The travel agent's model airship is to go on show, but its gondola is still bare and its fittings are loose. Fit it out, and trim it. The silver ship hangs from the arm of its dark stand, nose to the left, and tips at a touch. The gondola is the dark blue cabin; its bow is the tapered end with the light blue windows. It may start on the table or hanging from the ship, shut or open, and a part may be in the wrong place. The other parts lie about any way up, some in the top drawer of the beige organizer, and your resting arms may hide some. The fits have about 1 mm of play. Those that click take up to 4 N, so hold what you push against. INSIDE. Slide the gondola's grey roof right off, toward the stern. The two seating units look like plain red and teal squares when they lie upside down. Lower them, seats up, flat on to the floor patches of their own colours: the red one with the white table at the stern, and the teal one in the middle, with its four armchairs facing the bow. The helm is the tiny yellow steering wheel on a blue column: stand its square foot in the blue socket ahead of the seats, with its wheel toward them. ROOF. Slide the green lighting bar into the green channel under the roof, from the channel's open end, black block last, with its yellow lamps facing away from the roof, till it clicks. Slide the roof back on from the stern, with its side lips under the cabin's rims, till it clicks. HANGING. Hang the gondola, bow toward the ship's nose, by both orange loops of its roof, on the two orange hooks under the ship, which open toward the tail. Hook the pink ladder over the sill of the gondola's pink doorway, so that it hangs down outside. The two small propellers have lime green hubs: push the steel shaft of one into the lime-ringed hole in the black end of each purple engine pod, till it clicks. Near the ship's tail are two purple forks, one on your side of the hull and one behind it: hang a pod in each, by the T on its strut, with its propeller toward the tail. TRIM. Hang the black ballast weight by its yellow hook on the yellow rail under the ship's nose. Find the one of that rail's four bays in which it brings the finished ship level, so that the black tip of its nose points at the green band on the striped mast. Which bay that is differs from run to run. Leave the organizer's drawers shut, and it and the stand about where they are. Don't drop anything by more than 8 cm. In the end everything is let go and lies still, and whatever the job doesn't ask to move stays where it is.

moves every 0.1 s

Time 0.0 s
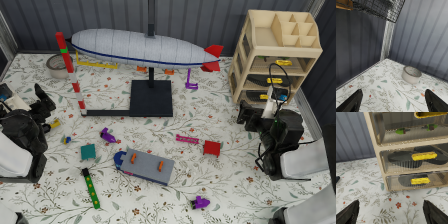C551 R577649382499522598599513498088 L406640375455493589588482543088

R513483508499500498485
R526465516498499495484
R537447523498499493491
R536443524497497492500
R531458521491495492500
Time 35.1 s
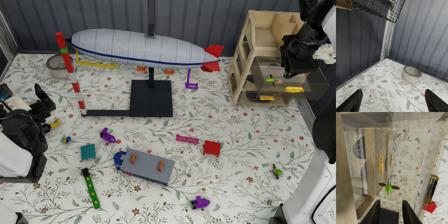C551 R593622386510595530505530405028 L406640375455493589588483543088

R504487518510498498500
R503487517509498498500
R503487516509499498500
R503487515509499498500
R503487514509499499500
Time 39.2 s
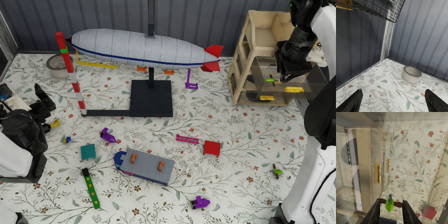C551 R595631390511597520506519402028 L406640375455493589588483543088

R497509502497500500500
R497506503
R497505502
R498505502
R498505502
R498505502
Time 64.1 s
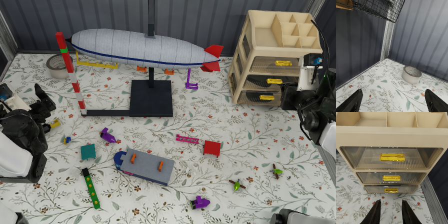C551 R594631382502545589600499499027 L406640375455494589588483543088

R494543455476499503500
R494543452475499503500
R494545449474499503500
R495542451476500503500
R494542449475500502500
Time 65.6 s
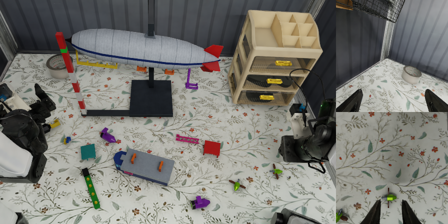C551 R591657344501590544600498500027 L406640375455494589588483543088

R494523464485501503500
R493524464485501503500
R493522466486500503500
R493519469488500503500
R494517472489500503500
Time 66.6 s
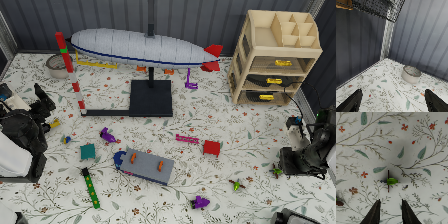C551 R591664334502596529600498500027 L406640375455494589588483543088

R494512479492500503500
R494511481493500503500
R494511481493501503500
R493511482493501503500
R494509484494501503500
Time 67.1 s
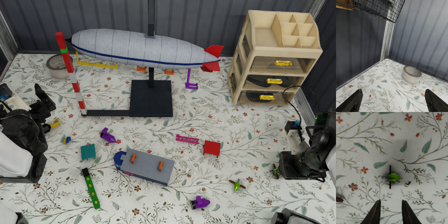C551 R590665332501597526600499500027 L406640375455494589588483543088

R496505490496500502500
R498502495
R499501498
hold
hold
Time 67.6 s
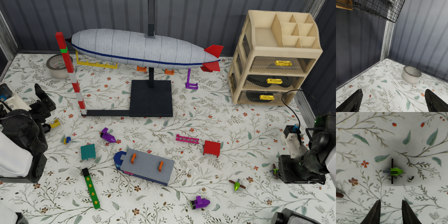C551 R589667329499597522600501500027 L406640375455494589588483543088

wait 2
R500506503
R500511505501500500500
R501516507
R502517510503501499500
R503511511504501499500
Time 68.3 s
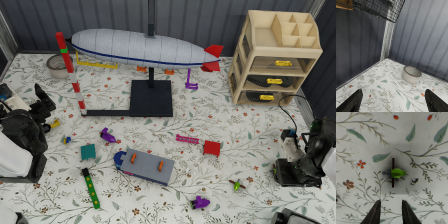C551 R589672328499598521600501500027 L406640375455494589588483543088

R503509511504501499500
R503506513504501498500
R502509511503501499500
R501507509503501499500
R502506508503501499500
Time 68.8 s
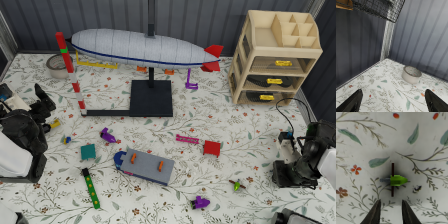C551 R589675329499598522600501500027 L406640375455494589588483543088

R502505509503501499500
R502507509
R501508509
R501506508
R501502507
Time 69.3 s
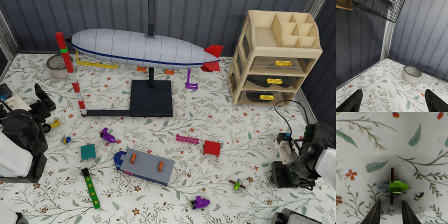C551 R590678331499597523600501500027 L406640375455494589588483543088

R501500507
R501500506
R501500505
R500500504
R500500503
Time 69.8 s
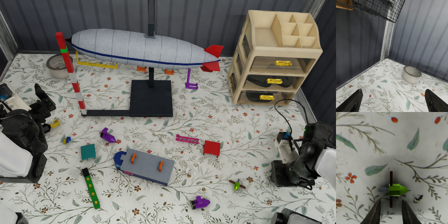C551 R590678332500597524600500500027 L406640375455494589588483543088

R500500502
hold
hold
hold
R500500500500500500473
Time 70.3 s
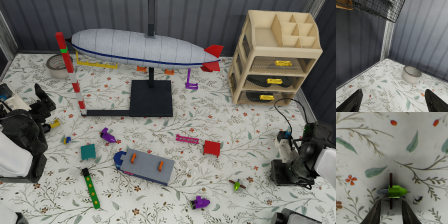C551 R590678332500597525600500499019 L406640375455494589588483543088

R500500500500500500473
R500500500500500500490
hold
hold
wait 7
R500494500 L513506497494498496460
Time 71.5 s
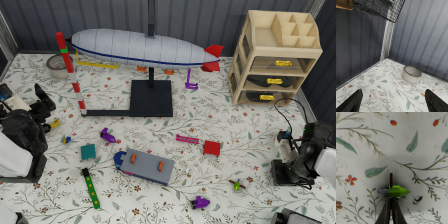C551 R590678332500597525600500499002 L406640375455494589588483544079

R500487500 L527512494489496492460
R500485501 L530512493488495492476
R500479502 L527516491485491490500
R500477503 L524524490481488490500
R500479502 L518524489482488491500
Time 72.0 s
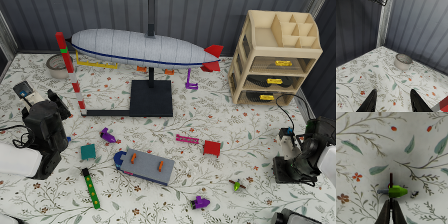C551 R590674333500597525600500499002 L422642375455510589586478546046

R500485501 L522526486481488491500
R500491499 L522529483479487491500
R500494499 L518524484481487493500
R501494501 L521523481481488493500
R501493502 L520527478479487493500
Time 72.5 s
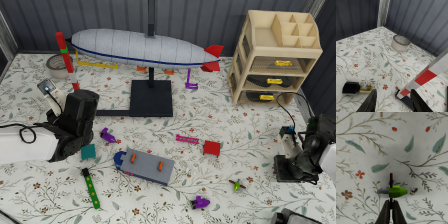C551 R590672332500597524600501499002 L436647374452533581579476557046

R501493502 L516527479480488495500
R502494502 L519527477479488495500
R501496502 L519527474479488495500
L517522477481490496500
L521522475480490495500
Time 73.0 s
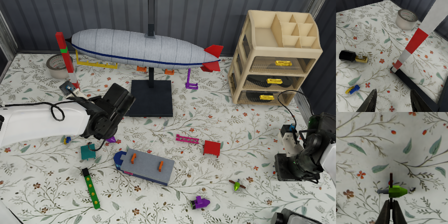C551 R590671333500597525600500499002 L449655371450554568571480568046

L522522475479490494500
L520519478481491494500
L521520476480491494500
L519519475480491495500
L520517477480492495500
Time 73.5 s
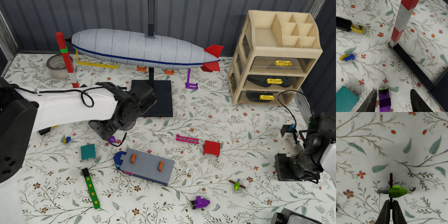C551 R590671333500597525600500499002 L460660368453570554563484576046

L510513479484494498500
L506511480486495499500
L504509482487495500500
L507509484488496500500
L506508485489497501500
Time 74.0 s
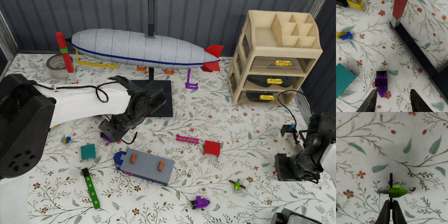C551 R590671333500597525600500499002 L468664365458580542558489581046

L503507485490497502500
L501506486490497502500
L501505487491497502500
L501505488491498503500
L500505488491498503500
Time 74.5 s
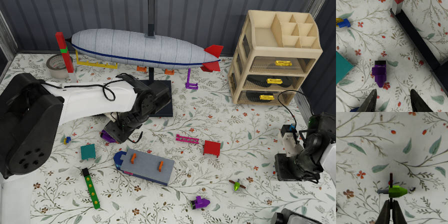C551 R590671333500597525600500499002 L472666364460584536556491582046

L497504488492498504500
L494503489493498504500
L492502489494499505500
L492502491495499505500
L492502491495499505500
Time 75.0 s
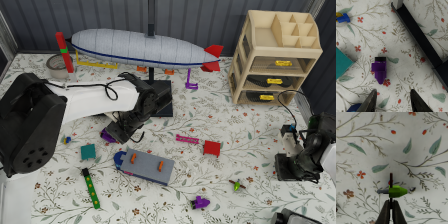C551 R590671333500597525600500499002 L473666363461586533555493583046

L492502491496499505500
L493501492496500505500
L495500494497500504500
L496499497498500503500
L498499499
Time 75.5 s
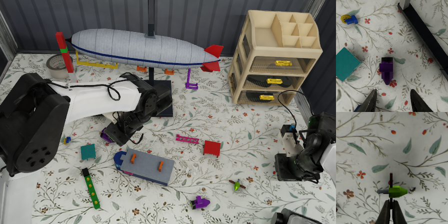C551 R590671333500597525600500499002 L471667361457585530555499584046

hold
hold
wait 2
L497505502
L495510502
L492514503
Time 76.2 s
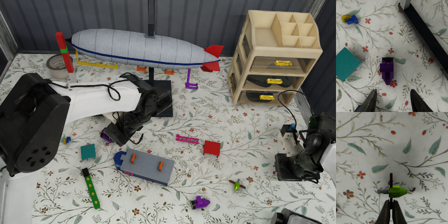C551 R590671333500597525600500499002 L471668361457585530555499584046

L490518502
L492514502
L491513504501500500500
L492512504
L491513503
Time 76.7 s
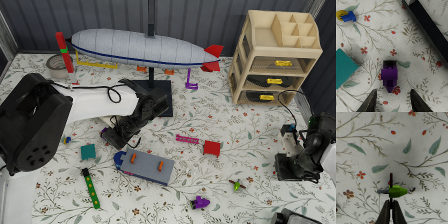C551 R590671333500597525600500499002 L469672361457585530554498584046

L493509503
L493509503
L492510503
L490512502501501502500
L490511502
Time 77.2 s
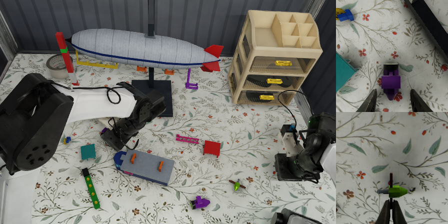C551 R590671333500597525600500499002 L468674361457585530554498584046

L492508502
L494506503
L494504502
L494504501
L494504501
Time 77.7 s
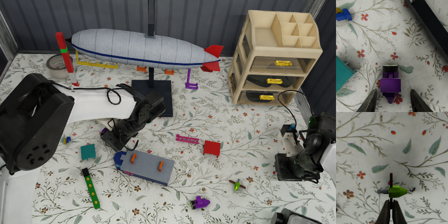C551 R590671333500597525600500499002 L468675361457585531554497584046

L494504501
L495503501
L497502501
hold
hold
